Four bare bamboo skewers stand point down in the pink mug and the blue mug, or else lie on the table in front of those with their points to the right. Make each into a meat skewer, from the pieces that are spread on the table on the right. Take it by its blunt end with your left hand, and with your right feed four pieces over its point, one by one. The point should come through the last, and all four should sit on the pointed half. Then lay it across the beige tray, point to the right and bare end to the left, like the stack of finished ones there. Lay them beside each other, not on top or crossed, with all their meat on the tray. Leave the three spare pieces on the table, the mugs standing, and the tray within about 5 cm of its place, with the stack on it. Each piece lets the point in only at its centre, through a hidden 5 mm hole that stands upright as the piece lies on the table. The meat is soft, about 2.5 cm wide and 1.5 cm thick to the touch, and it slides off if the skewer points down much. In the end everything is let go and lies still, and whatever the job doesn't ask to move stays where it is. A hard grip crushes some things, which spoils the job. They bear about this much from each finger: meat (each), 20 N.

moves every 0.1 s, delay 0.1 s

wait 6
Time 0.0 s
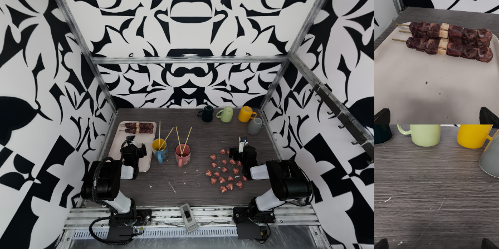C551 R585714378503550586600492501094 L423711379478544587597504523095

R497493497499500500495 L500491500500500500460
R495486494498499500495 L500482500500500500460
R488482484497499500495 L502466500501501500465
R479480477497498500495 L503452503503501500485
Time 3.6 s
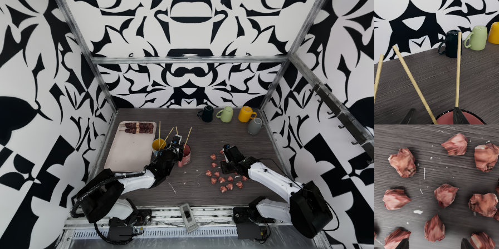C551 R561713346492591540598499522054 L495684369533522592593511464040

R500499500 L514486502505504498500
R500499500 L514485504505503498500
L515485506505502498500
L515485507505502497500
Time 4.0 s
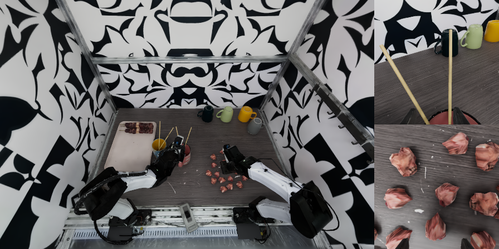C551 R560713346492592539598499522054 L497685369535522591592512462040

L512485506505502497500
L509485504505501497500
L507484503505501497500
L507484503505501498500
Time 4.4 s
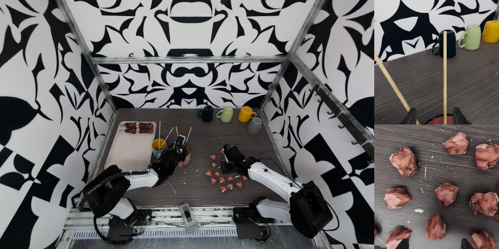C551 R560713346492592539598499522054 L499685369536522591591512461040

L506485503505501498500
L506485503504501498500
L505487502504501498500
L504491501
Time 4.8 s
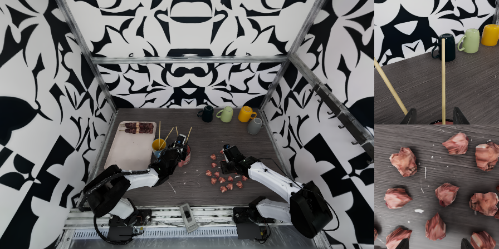C551 R560713346492592540598499522054 L500683370536519591591512461040

L502496500
hold
hold
hold
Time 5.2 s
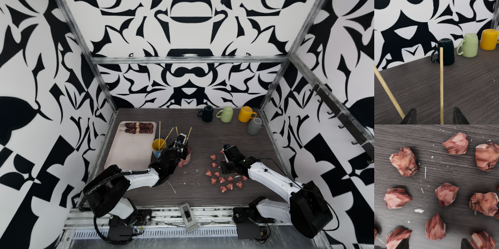C551 R560713346492591540598499522054 L501681370537517591591512461040

hold
R500506500500500500495 L504500505499500500490
R500513499500500499495 L507499509499500500490
R500520498500500499495 L510499514499500500495
R501527496499500499495 L510502515
R503532493498500499495 L509505515
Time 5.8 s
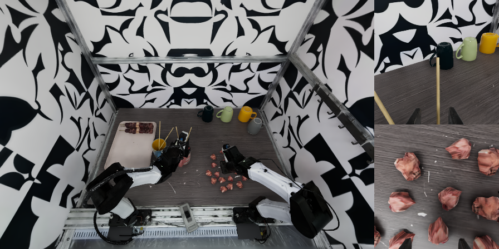C551 R559714346491591541597500523047 L504679373538515591591511461031

R503529495498501499495 L507505514497499501500
R502521497499501499495 L502506510
R502518498499501499495 L500506510
R503517497 L499508509497499501500
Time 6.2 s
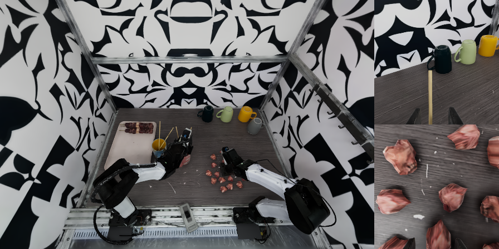C551 R559719346491591541597500523040 L508678377538515591591511460031

R504518494 L499509509497499501500
R505516493497501498500 L499509508497500501500
R505514494497501498500 L500508508
R506514494497501498500 L499507508
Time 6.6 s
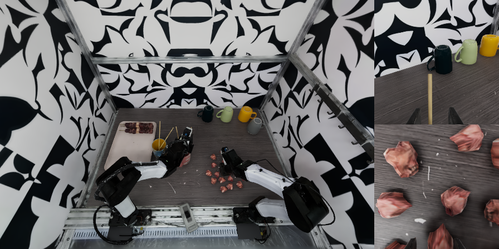C551 R559720346490590542597500523039 L508679379538516591591511460031

R506514494497501498500 L499506508
R506513493497501498500 L499507508
R505511494497501498500 L498506506
R504506497 L498507504
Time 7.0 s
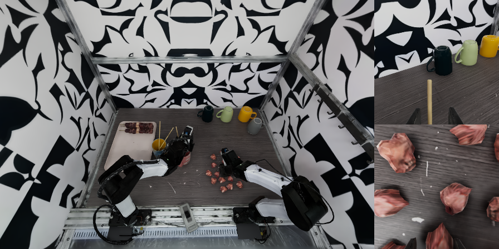C551 R560722345491591540597499523039 L509679381538515591591511460031

R502503499 L497506502
R502501500 L497506502
L497506502
L496506502
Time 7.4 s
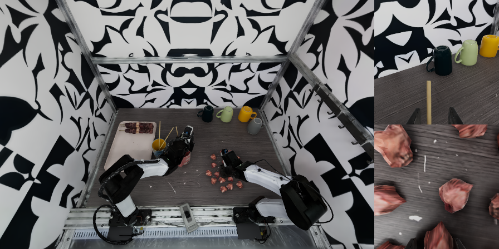C551 R560724345491592539597499523039 L509679381538516591591511460031

L497506502
L498505501
L499503500
hold
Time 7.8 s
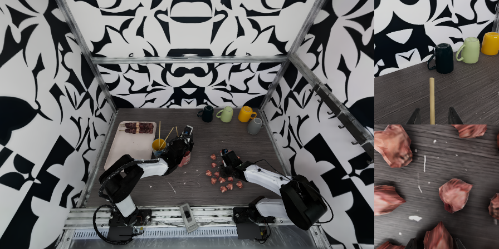C551 R560724345492592539597499523039 L509681382538517591591511460031

hold
hold
hold
R500500500500500500495 L500499500500499499470
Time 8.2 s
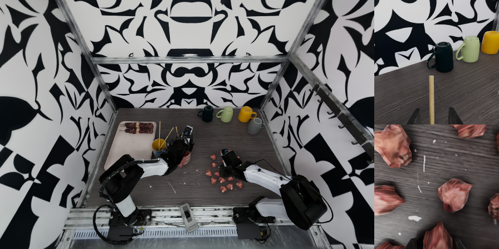C551 R560724345492592539597499523039 L509681382538518591591511460031

R500500500500500500495 L500499500500499499470
R500500500500500500495 L500499500501500500489
R500500500500500500495
R500500500500500500495
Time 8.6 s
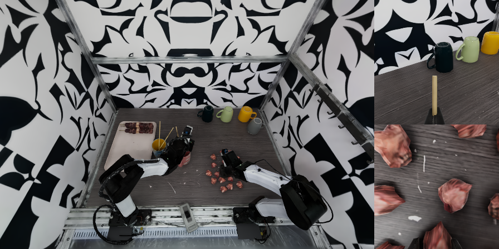C551 R560724345492592539597499523031 L509681382538518591591511460003

R500500500500500500495
R500500500500500500495
R500500500500500500495
R500500499500500500495
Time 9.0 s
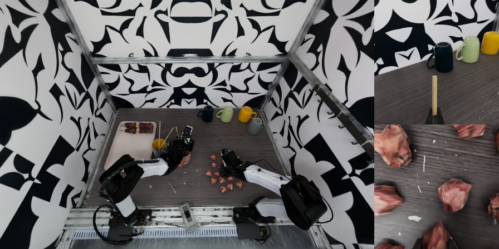C551 R560724345492592539597499523024 L509681382538518591591511460003

R500500499500500500495
R500500499500500500495
R500500500500500500495
R500500500500500500495
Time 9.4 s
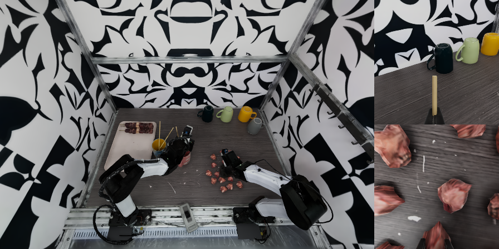C551 R560724345492592539597499523018 L509681382538517591591510460003

R500500499500500500495
R499500500500500500495
hold
hold
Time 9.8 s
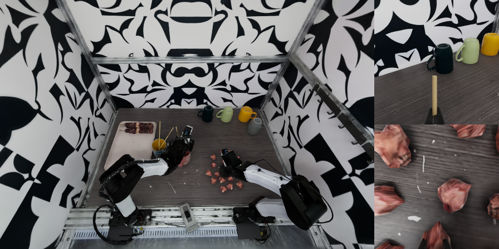C551 R560724345492592539597499522016 L509681382538517591591511460003

R500500500500500500508 L501493503
L503485506
L506473511
L508463515
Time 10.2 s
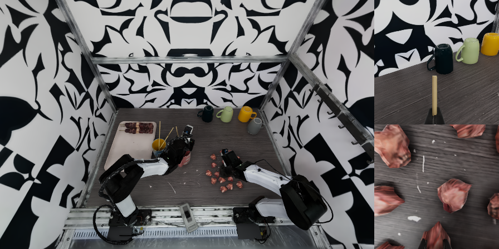C551 R560724345492592539597499522016 L510679383538517591591511460003

L508458516
L507458514
L506461513
L505462512497500502498
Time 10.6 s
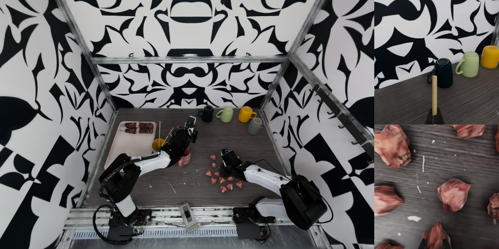C551 R560724345492592539597499522016 L513667389537515591591510461003

L504465511497500502498
L504470510497500502498
R500492500501500501500 L503478508496500501498
R499484500 L503484508495499499498
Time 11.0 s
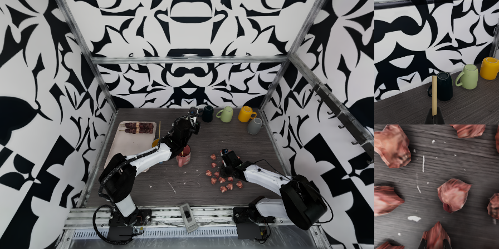C551 R560724345492592539597499522016 L516654393537514592592510461003

R495469501504502506500 L500489508492498493498
R491455504507503511500 L498490509490497487498
R490460506507503511500 L497494506491497489498
R487460505508503515500 L492494506490496485498
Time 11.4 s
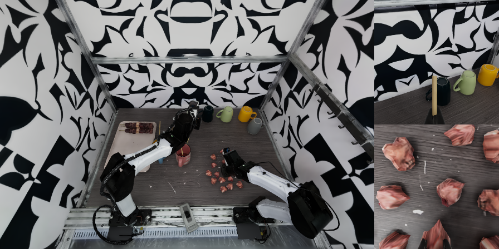C551 R560717345489589544598502520016 L516649395537515592593502463003

R485461503508504518500 L487495505489496481498
R487467502507503515500 L488496504491496484498
R485461505509504518500 L485494503491496482498
R483458505510505520500 L484492500490496479498
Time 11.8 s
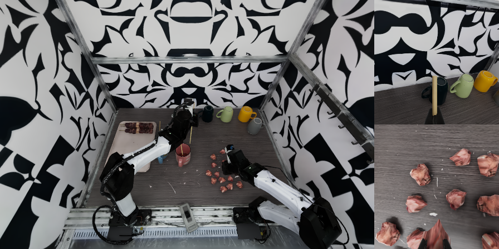C551 R557707345480583551598513517016 L513650398535518592594486467003

R485463505509504517500 L486491498492497482498
R482457507511504519500 L482491497492496480498
R479453508512504521500 L480490494492495478498
R480458508511502518500 L483490493493496482498
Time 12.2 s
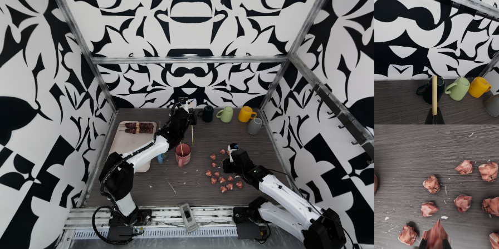C551 R555700346473577558596525512016 L510651399534520592591469473003

R478450510514503520500 L480491494492496480498
R476445512516504523500 L479494494491495478498
R478450511514503519500 L482496493493496482498
R478444512516504521500 L481496493492496481498
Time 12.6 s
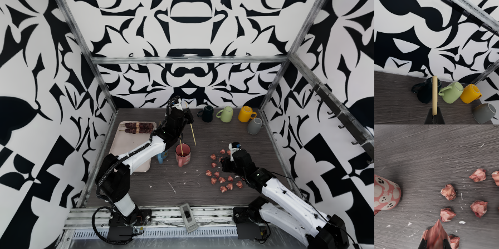C551 R551693346464567565592539511016 L505651399533520592585451481003

R478441513517506523500 L481496493491496478498
R482446512516505520500 L484494493493497482498
R481440513518506522500 L482495493493496480498
R480437513518507524500 L481496492492495478498
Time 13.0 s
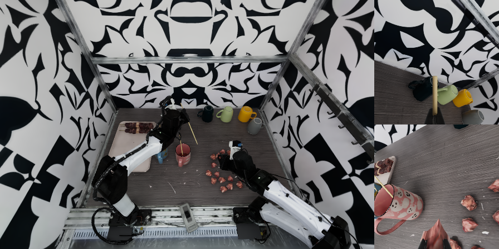C551 R545683348458554573585552511016 L500652399532521592575435489003

R477434512520508527500 L478499492490494475498
R478432512522509529500 L476496493490494473498
R480435512522510531500 L476496493490494472498
R483442512521510531500 L477497492489494471498
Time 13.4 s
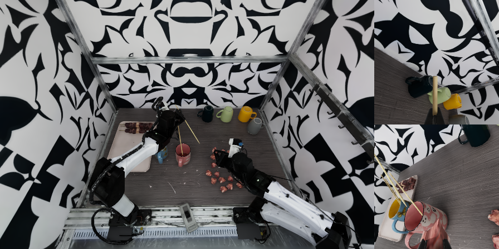C551 R539672350453537581575564514016 L494654399531523592561421500003

R486452511520510530500 L480498492489494471498
R488456509519510530500 L482499492489494472498
R493459506516508525500 L488498492492496479498
R495458505517508525500 L489498492492497481498
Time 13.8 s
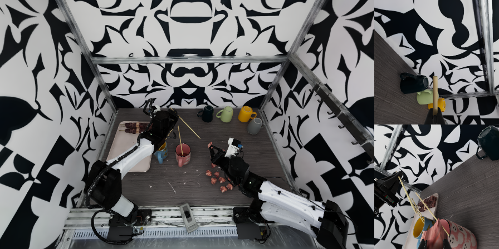C551 R532666352455514588560577519016 L488655399530525592537408513003

R497458504517508525500 L490497492493497482498
R496466502515506522500 L490497492494497485498
R497468501514505520500 L490497492495498489498
R498467500513504520500 L491497492496499492498
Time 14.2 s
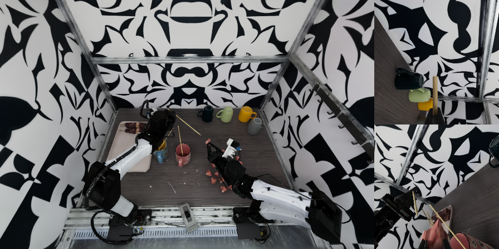C551 R530662354459500591551583523016 L486656399531525592525405518003

R498469499512503518500 L490497492497499494498
R497474498510502514500 L492497492498499496498
R496476498508501511500 L494496492499500497498
R497479498506500508500 L496495492
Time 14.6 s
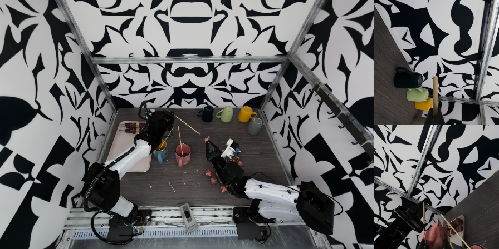C551 R529659355464489593543586527016 L485657399531526592520404520003

R499481498505500506500 L496494493
R500481497505500505500 L496492493
R499482497505499505500 L496491494
R498483497505499505500 L496493495
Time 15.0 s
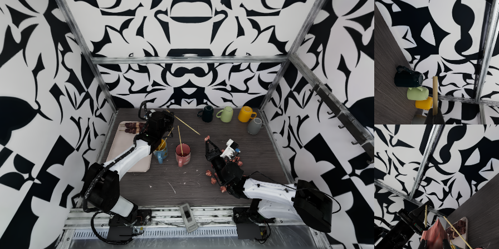C551 R529658355465488593541587527016 L484657398531526591520404520003

R498483497504499504500 L497498497
R498486498504499503500 L499504498
R499489499503499502500 L500506499
R499491500 L500504500
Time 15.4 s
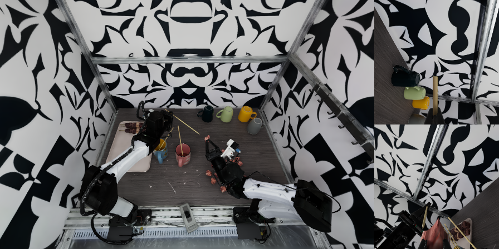C551 R528655355465484592538587530016 L483655397531525591518404520003

R499494500 L501500500
R499496500
hold
hold
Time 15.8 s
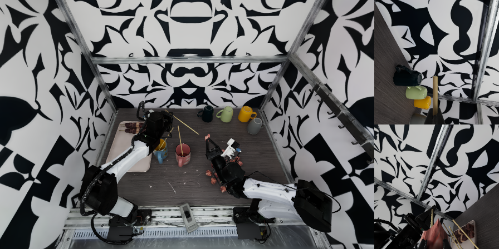C551 R528654355465482592537588531016 L483656397531526591518404521003

hold
hold
hold
hold
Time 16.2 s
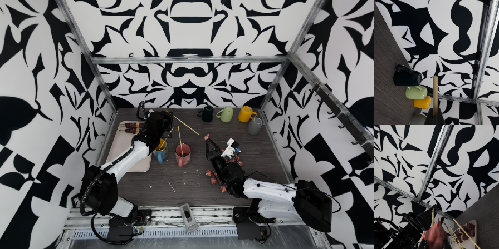C551 R528654354464482592537587532016 L483656397531526591518404521003

hold
R496502502
R493502504
R493502505
R493504505499501498500
R493503504
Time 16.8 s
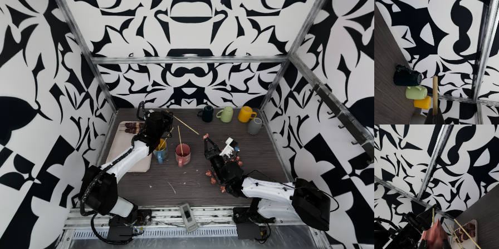C551 R526653355464482592537587531016 L483656397531526591518404521003

R493503504
R492504504
R491504503499500499500
R493502502
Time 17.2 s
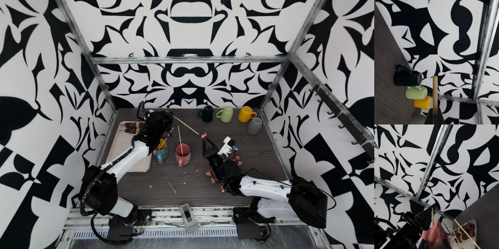C551 R524654357464483592539587531016 L483656397531526591518404521003

R496502501
R498503500
R498504500
R498504500
R498504500
R498503500
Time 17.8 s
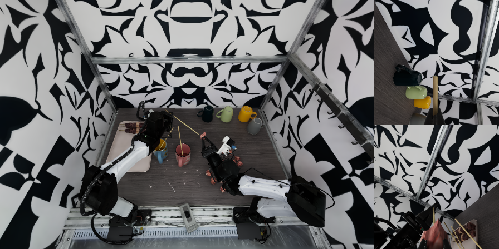C551 R523654357463484592539587531016 L483656397531526591518404521003

hold
hold
hold
hold
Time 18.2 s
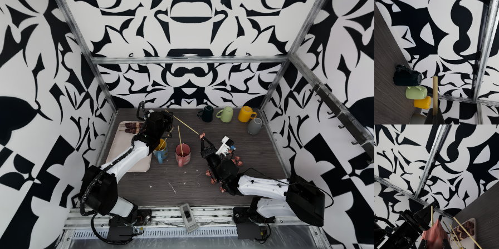C551 R523654357463484592539587531016 L483656397531526591518404521003

hold
hold
hold
hold
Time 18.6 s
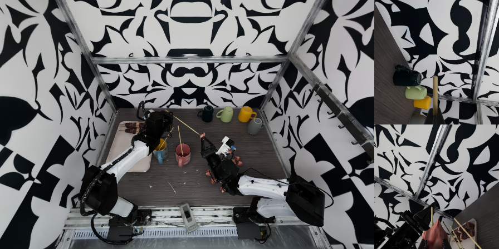C551 R523654357464484592539587531016 L484655397532526591518404521003

hold
L504501499
L507501497500502500498
L510500496
L514501494500503500498
L518500492500505500498
L519501491500505500498
L521501490500505500498
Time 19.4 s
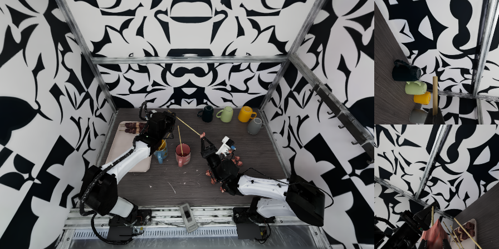C551 R523654357464484592539587531016 L488655395535526590519404520003

L521501489500505500498
L519501490500505500498
L512501494
L509501495
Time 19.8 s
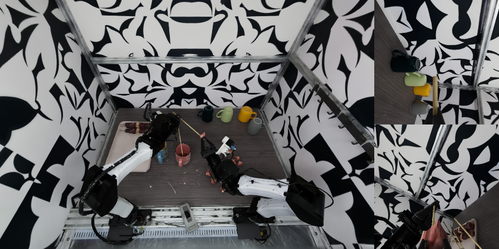C551 R523654357464484592539587531016 L494655392540526588520404519003

L509501495500502500498
L510501494
L509501495500502500498
L509501495500502500498
